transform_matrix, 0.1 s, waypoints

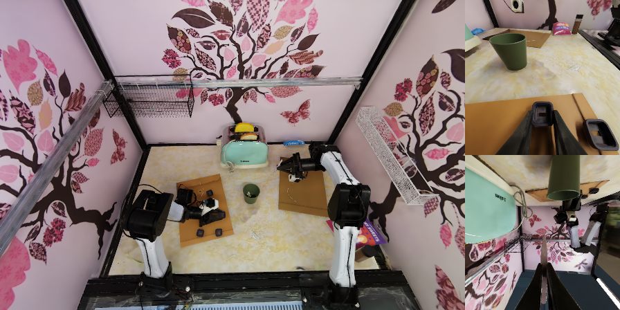R 458 -129 208, -2 98 -22, -100 -2 0, 9. L 293 133 30, 15 -91 -37, -98 -18 3, 30. Camera -85 39 907, 65 5 -76, 8 -100 0
right matrix: 0.006 -1.000 -0.021 0.458 -0.217 -0.022 0.976 -0.129 -0.976 -0.001 -0.217 0.208; gripper: 0.009
left matrix: 0.091 -0.984 0.154 0.293 -0.365 -0.177 -0.914 0.133 0.927 0.027 -0.375 0.030; gripper: 0.030

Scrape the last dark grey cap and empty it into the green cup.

right matrix: 0.004 -1.000 -0.028 0.458 -0.218 -0.028 0.975 -0.129 -0.976 0.002 -0.218 0.208; gripper: 0.000
left matrix: 0.070 -0.979 0.189 0.302 -0.383 -0.202 -0.901 0.138 0.921 -0.010 -0.390 0.023; gripper: 0.020
